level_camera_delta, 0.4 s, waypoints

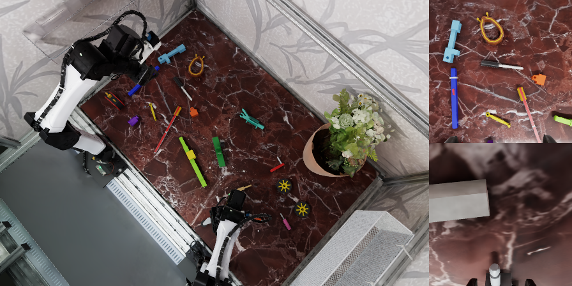R 5 1137 -59, -26 96 -5, 16 -1 -99, 33. L -214 841 433, 36 86 35, 70 -1 -72, 60. Camera 1166, 0 98 21, 100 0 0

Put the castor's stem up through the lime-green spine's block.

R494514503501498500499 L500500500500500500501
